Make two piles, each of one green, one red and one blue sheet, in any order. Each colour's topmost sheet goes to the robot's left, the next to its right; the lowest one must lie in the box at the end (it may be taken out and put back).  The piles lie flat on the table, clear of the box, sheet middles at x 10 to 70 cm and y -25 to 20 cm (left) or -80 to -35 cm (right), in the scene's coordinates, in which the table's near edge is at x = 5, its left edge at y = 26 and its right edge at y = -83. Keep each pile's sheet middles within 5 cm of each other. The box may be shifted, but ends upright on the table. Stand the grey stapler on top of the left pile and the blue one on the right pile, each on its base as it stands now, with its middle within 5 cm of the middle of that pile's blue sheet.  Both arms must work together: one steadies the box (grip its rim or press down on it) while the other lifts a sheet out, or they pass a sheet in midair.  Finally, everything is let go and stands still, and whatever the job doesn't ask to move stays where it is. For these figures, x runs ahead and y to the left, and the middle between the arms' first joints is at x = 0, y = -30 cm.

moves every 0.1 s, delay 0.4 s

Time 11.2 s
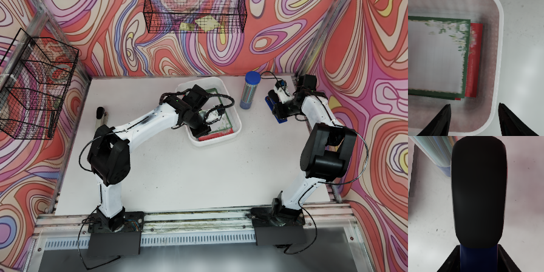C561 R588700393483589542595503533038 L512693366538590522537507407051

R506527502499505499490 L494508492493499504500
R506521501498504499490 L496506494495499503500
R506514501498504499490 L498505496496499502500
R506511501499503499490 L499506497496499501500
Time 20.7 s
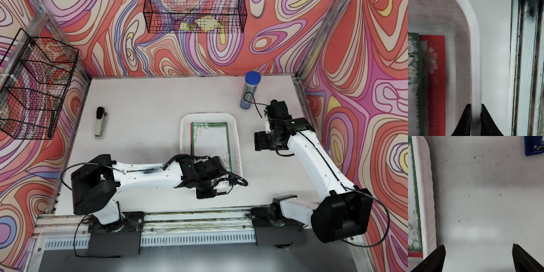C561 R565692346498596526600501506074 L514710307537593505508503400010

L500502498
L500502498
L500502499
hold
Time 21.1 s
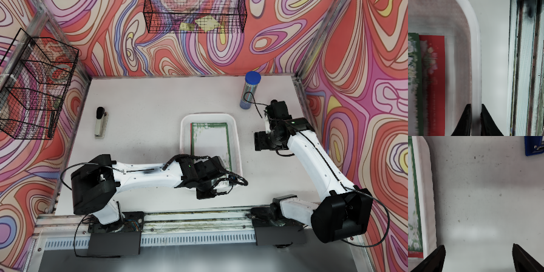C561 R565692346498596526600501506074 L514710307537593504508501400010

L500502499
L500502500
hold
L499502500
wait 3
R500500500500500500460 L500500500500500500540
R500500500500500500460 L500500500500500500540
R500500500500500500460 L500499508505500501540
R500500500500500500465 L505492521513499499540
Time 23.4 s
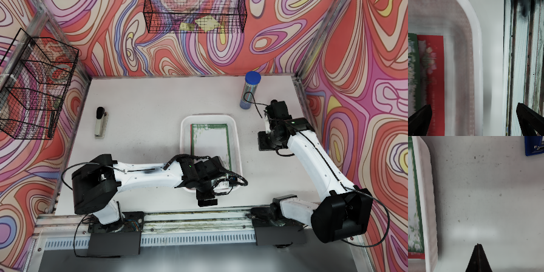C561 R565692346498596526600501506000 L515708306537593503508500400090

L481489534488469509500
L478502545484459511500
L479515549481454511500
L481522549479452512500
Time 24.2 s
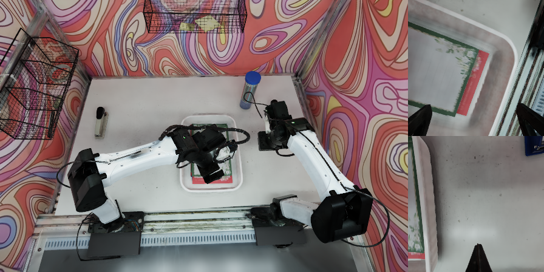C561 R565692346498596526600501506000 L513690327535593509550490414090

R451510476500505500500 L483527544478450509500
R453514476500509500500 L483532543477450509500
R458518480500511499500 L484532533479457508500
R459522484501511499500 L484531523481463507500
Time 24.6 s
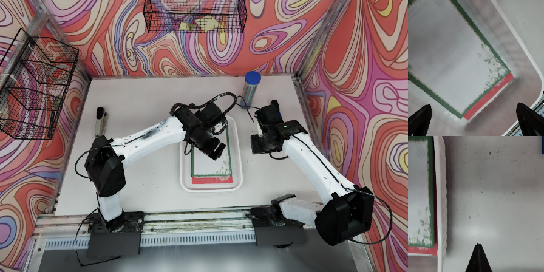C561 R553693341495596526599501513000 L509691345528596510584481449090

R469520491502511499500 L487524506485476506500
R476516496503510500500 L491518497489485505500
R488508502503510500500 L493516492491491505500
R496504505503508499500 L494515493493494505500
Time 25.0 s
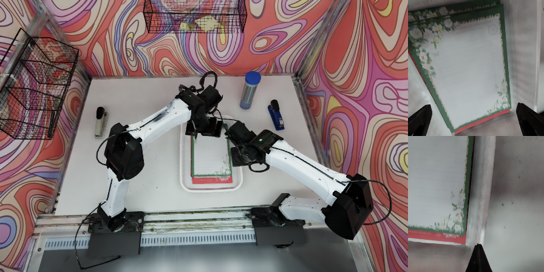C561 R536698331495597524599501514000 L506697361521597507597479492090

R501502506503506499500 L495515494493496504500
R502501506502504498500 L495515494494497504500
R502501505502503498500 L495515494494497504500
R502502504502502498500 L496510496496498503500
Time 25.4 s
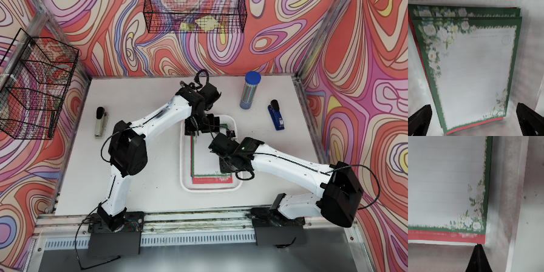C561 R530701329496597525600502509000 L505697362520598505598480502090

R502501504 L497506497498499502500
R501500503 L499502499
hold
hold
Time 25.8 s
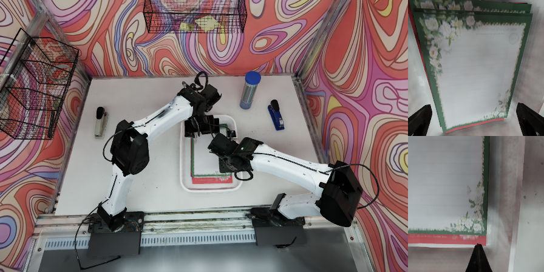C561 R530701329497597526600501506000 L504701360518598501598482506090

hold
hold
R499509500 L500509500
R499519499 L501517499
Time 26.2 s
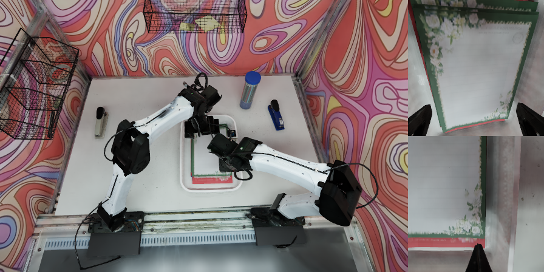C561 R531702330498596527600500505000 L504701360517599500598483507090

R500531498499498500500 L501528498500502500500
R499536498 L502532499
R496531500 L504529501
R494525502501498502500 L505525503502502498500
R493518503502498503500 L505520504502502498500
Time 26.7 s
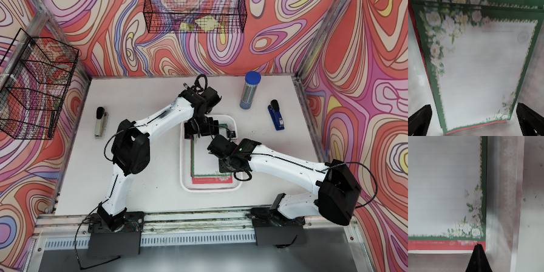C561 R531706330499596527600499505000 L503705359516599499599484507090

R494515502501498503500 L504518503
R495515501 L504519502
R496517500 L503522501
R497515500 L502519501
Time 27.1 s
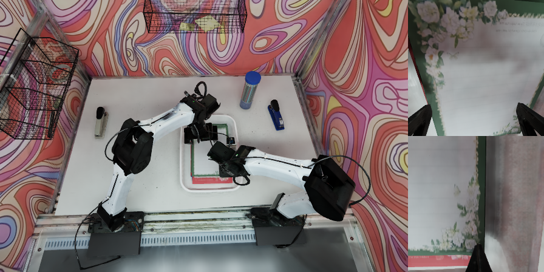C561 R532716329500597526600499505000 L503713359516599499599484507090

R498511499 L501515500
R499510497 L501511500
R501509495 L500512498
R502509494497498499500 L500512497
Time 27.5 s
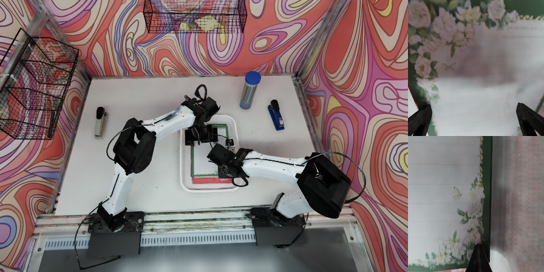C561 R531719330498596528600500505000 L503717360516599500598484507091

R502509494497498499500 L499512496
R502509494497498499500 L499512497
R502508494497498499500 L499512497
R502508494497498498500 L499511496
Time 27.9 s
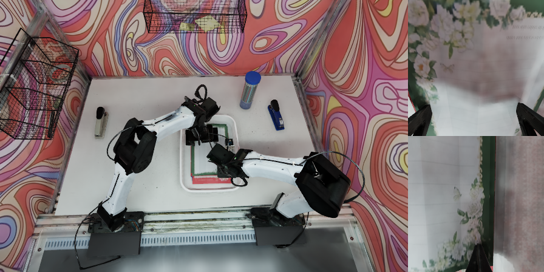C561 R530720331497596529600501505000 L504717360517599501598483507091

R503508493497498498500 L499511496
R503508493497498498500 L499511496
R503508493496498499500 L499511496
R503508493496498499500 L499511496
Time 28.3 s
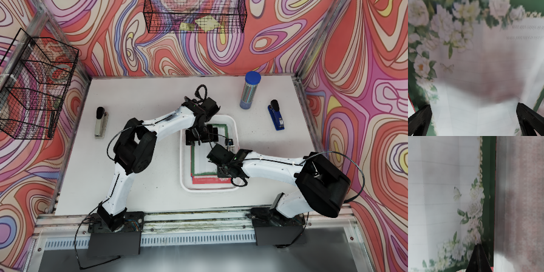C561 R530720331497595530600502505000 L504717360517598501598483506091

R503508493496498499500 L499511496
R503508493496498499500 L499511496
R503509493496498499500 L504511496
R503510493496498499500 L509510496
R503510493496498499500 L519509496
R503509493496498499500 L528507496
R503510492496498498500 L533507495
R504510491495498498500 L533508493497500501500
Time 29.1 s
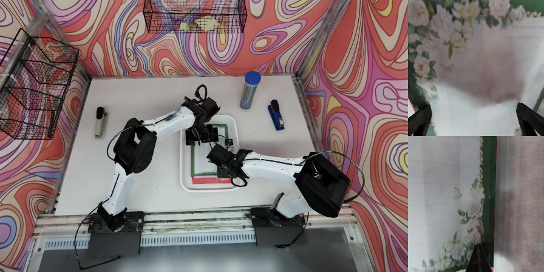C561 R530720331497595530600501505000 L504717361517598501598483506091

R504510491495498498500 L521508492497499502500
R504509491495498498500 L510509492496499502500
R504509491495498498500 L500510491496499502500
R504509491495498498500 L499510493496499502500
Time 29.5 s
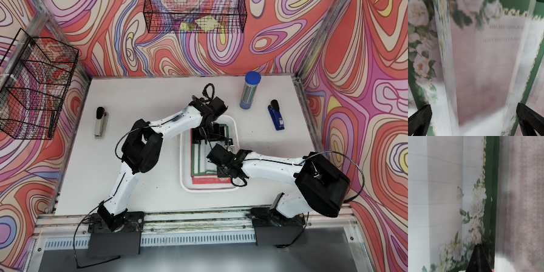C561 R530720332497595532600501505000 L514716362518598503598482504091

R504509491495498499500 L499510493496499502500
R504509491495499499500 L499510493496499502500
R504508491495499499500 L499509493496499502500
R504508490495499499500 L499509493497500502500
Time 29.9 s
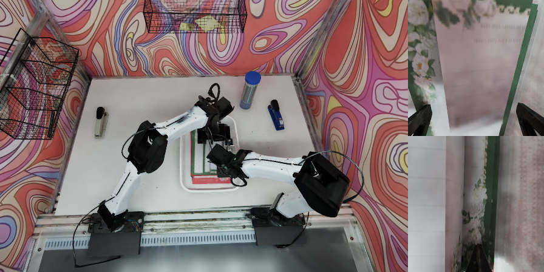C561 R530720332497595532600501506000 L517716362519598503598481503091

R504508491495499499500 L499509493497500502500
R504508491495499499500 L499509493497500502500
R504508491495499499500 L499508493497500502500
R504508490495499499500 L499508494497500502500
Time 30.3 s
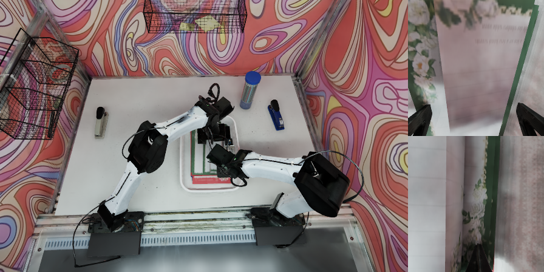C561 R530720332497595532600501506000 L517717362518598503598481505091

R504508490495499499500 L499508493497501502500
R504508491495499499500 L499508493497501502500
R504508491495499499500 L499508493497501501500
R504508491495499499500 L499508493497501501500
R504508491495499499500 L499508493497501501500
R504508491495499499500 L499508493497501501460
R504508491495499499500 L499508493497501501460
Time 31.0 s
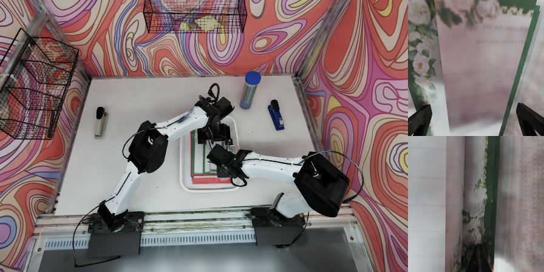C561 R530720332497595532600501506000 L517717362518598503598482505091

R504508490495499499500 L499507494498501501473
R504508490495499499500 L498505495498501501490
R504508490495499499500 L498505495498501501491
R504508490495499499500 L498505495498501502491
R504508490495499499500 L498505495
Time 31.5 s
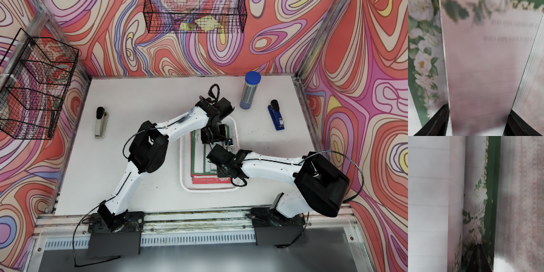C561 R530720332497595532600501506000 L517717362518598502598482505055

R504508490495499499500 L498505495
R504508490495499499500 L498505496
R504508490495499499500 L498505495
R504499487495499499500 L498505495
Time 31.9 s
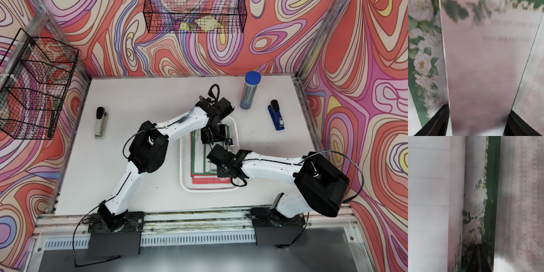C561 R530720332497595532600501506000 L517717362518598502598482505054

R504490484495499499500 L498505496
R504471479495499499500 L498505496
R502453475495499499500 L497505497
R506440480 L496505500
R511434486 L495505501
R526455497499503500500 L495505502
R536476505498503498500 L494505502
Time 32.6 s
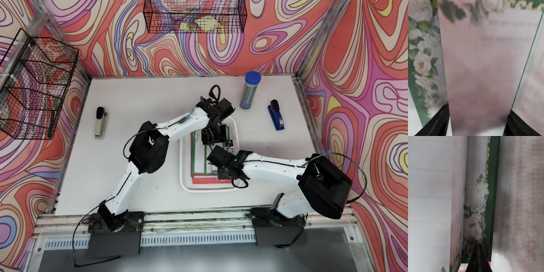C561 R531716327499596527600499509000 L518717360519598500598481505054

R538491510498503497500 L494505502
R530495510 L494505502
R517496503499497500500 L494505502
R507494500500496501500 L494505502
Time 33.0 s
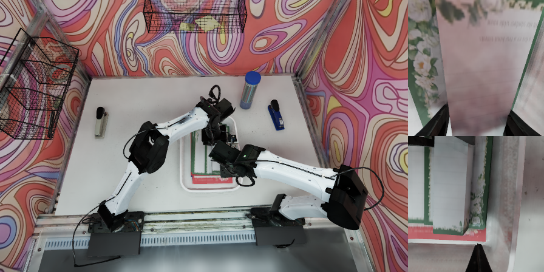C561 R534701327497596528600502505000 L518717360520598500598480505054

R501493498500496501500 L494505502
R500493499 L494505502
R501493499 L494505502
R501493499 L494505502
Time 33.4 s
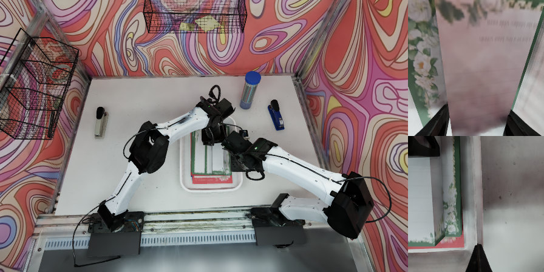C561 R542702330500597526600499503000 L518717360520598500598480505053

R500493499 L494505502
R500494500 L494505502501499503490
R499496501 L494505502501499503490
R499497502 L494505502501499503490
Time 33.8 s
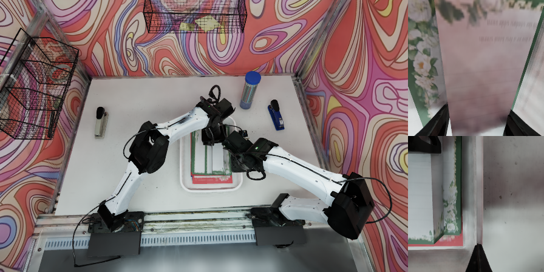C561 R542702329499597525600499506000 L518717360520598500598480505053

R498497502 L494505502501499503490
R498497503 L494505502501500503490
R498497502 L494505502501500503490
R499498502 L494505502501499503490
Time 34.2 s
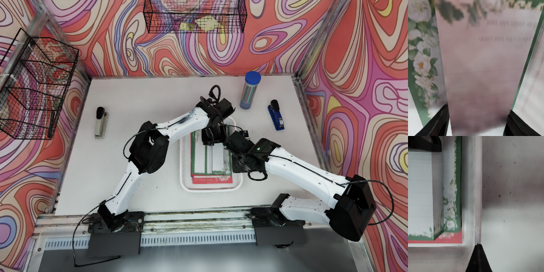C561 R542701329499597526600499506000 L518717360520598500598480505053

L494505502501500503490
L494505502501500503490
R500500500501500500540 L494505502501499503490
R500500500501500500540 L494505502501500503490
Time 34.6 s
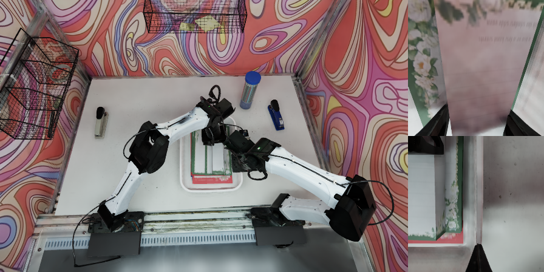C561 R542700329498596526600500506000 L518717360520598500598480505053

R500500500501500500528 L494505502501500503490
L494505502501499503490
L494506502501500503490
L494505502501500503490
L494505502501500503490
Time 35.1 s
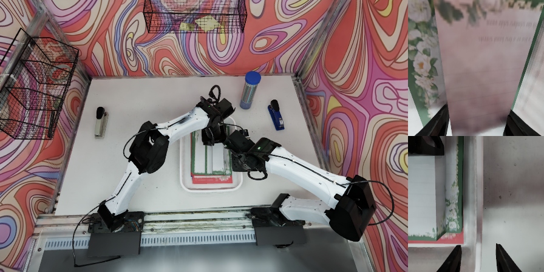C561 R542700330498596526600500506040 L518717360520598500598480505053

L494505502501500503490
R501509501 L494505502501500503490
R501517501 L494505503501499503490
R501525500 L494505502501499503490
R501529499 L494505502501500503490
R500527501 L494505502501500503490
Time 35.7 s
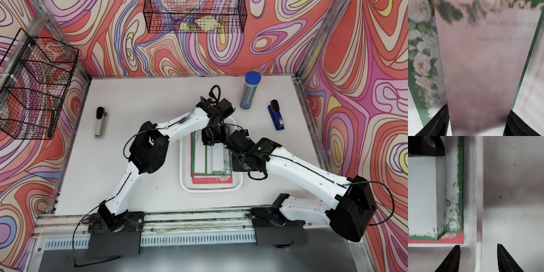C561 R541700330498596527600501506041 L518717360520598500598480505053

R499526502 L494505502501499503490
R498518503 L494505503501499503490
R499512502 L494505502501499503490
R499507502 L494505502501500503490
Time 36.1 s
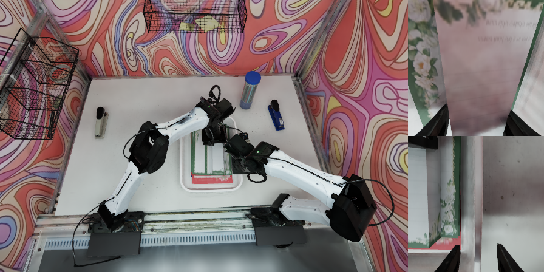C561 R542707329498596527600500506041 L518717360520598500598480505053

R501506500 L494505502501499503490
R502507498 L494505503501499503490
R503507498 L494505503501500503490
R503506498 L494505503501499503490
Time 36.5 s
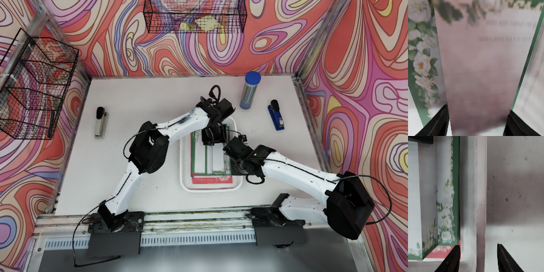C561 R541710330497596528600502506041 L518717360520598500598480505053

R502504499 L494505502501499503490
L494505502501499503490
L494505503501500503490
L494505503501499503490
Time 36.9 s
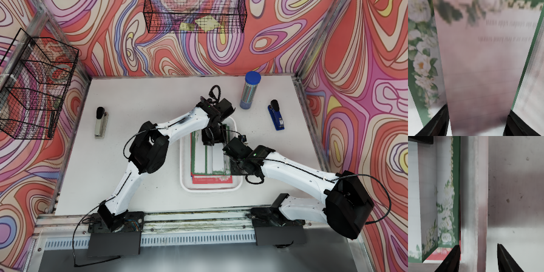C561 R542711330498596527600501506041 L518717360520598500598480505053

L494505503501499503490
L494505503501499503490
R500500499499500500465 L494505503501500503490
R500500499499500500465 L494505503501499503490
R500500499499500500483 L494505502501499503490
L494505503501500503490
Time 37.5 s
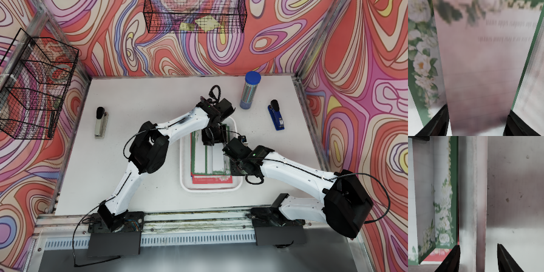C561 R542712330498596527600500506041 L518717360520598500598480505053

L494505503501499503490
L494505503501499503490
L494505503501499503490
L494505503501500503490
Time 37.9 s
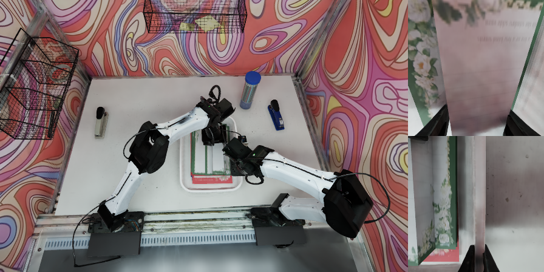C561 R542712330498596527600500505010 L518717360520598500598480505053

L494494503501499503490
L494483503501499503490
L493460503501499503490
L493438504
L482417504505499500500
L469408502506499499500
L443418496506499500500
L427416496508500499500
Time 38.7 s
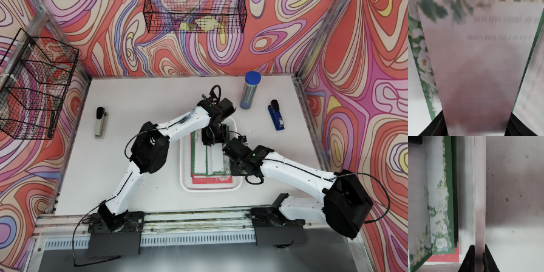C561 R542712330498596527600500505010 L517712358516599496599484505047

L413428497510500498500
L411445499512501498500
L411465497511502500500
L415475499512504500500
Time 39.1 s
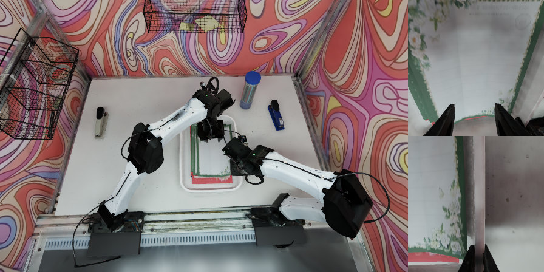C561 R542712330498596527600501505010 L506698354511599491599489507043

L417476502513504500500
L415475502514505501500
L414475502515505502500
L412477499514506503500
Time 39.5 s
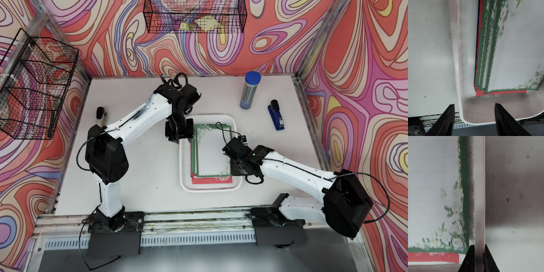C561 R542712330498596527600501505010 L477691347509599488599492511043

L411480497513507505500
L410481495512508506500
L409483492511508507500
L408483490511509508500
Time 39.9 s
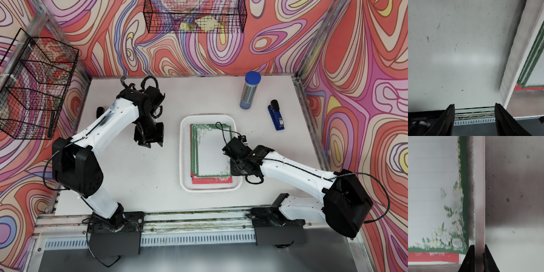C561 R542712330498596527600501505010 L450690343508599490599493513043

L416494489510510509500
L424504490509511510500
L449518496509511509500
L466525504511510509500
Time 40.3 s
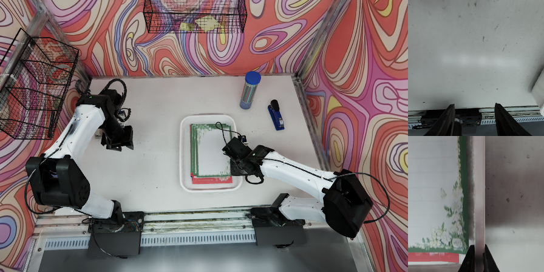C561 R542712330498596527600501505010 L422690339507599492599495516043

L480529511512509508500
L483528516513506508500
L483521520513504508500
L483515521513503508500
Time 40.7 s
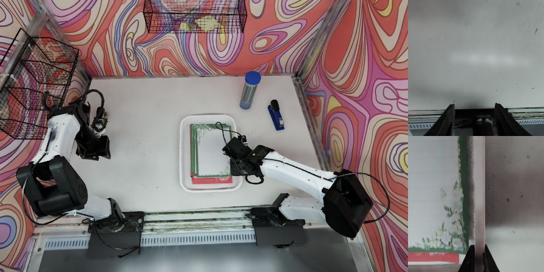C561 R542712330498596527600501505010 L406700331505599489599497512043

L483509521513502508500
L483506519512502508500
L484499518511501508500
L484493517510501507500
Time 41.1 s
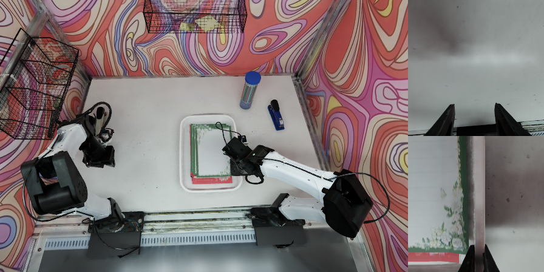C561 R542712330498596527600501505010 L407712330505599489600496508043

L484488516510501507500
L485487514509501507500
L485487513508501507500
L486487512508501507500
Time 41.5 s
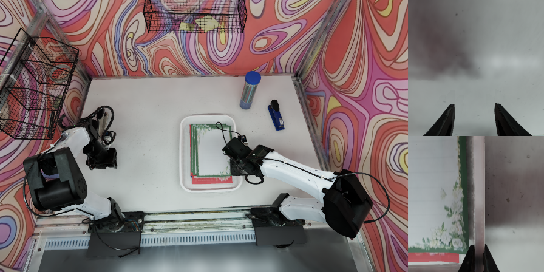C561 R542712330498596527600501505010 L406717332504600492600497507043

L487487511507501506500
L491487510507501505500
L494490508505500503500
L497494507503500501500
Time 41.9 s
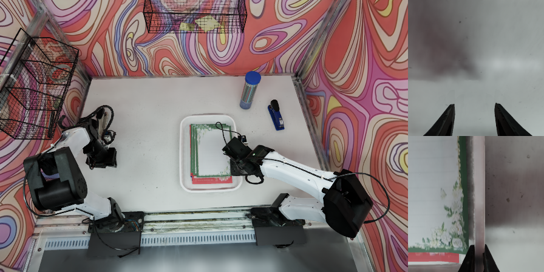C561 R542712330498596527600501505010 L405717333502600494600499507043

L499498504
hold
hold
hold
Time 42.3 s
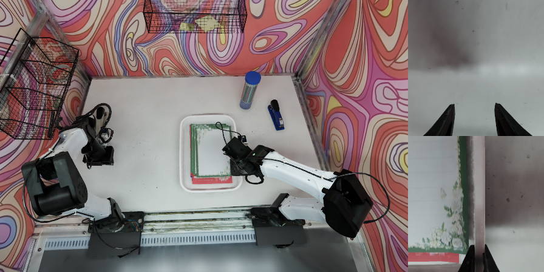C561 R542712330498596527600501505010 L403713335497600499600503506043

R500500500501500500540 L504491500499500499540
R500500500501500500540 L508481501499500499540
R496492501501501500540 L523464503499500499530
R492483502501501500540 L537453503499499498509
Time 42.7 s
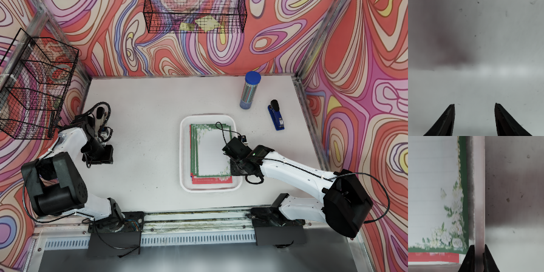C561 R542712330498596527600501505010 L402713335497600500600503506043

R483467502502501498535 L559459503498498496505
R479457502501502496515 L572472502497496495500
R471473499500503493500 L582489500495494493500
R468493497500505490500 L584498502494492493500
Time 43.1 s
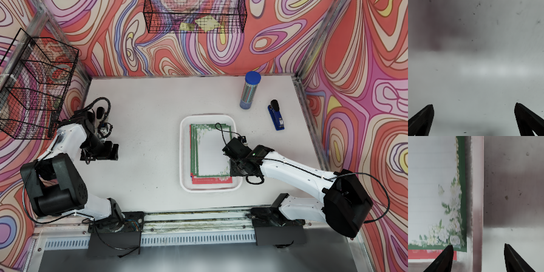C561 R541710329499597526600499508076 L407704339497600502600503503090

R476511495499505489500 L582503507494490493500
R483514498500506491500 L582504510495489493500
R494506502502507496500 L582503511496489494500
R498500504503506499500 L583502513498489494500
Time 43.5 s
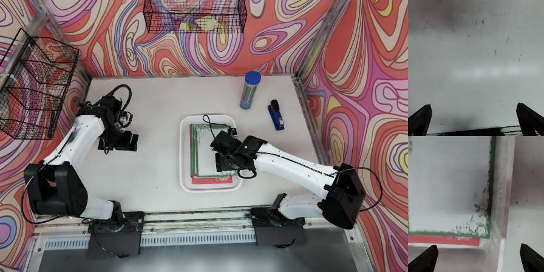C561 R528699330500596528599497513090 L432696344501600504600499498091

R501499503503505500500 L584502514498490494500
R501499502503505500500 L583504514498491494500
R501499502503504500500 L582505514497492494500
R501499502502504500500 L580507513497492494500
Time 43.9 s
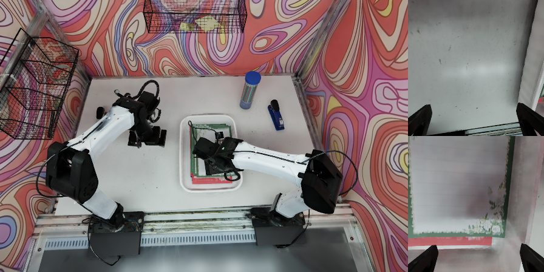C561 R524702329507596526599489511090 L458696349506600501600494500091

R501500502502503500500 L574511510497493495500
L568515507496494496500
L550516503496494498500
L535516500495495500500
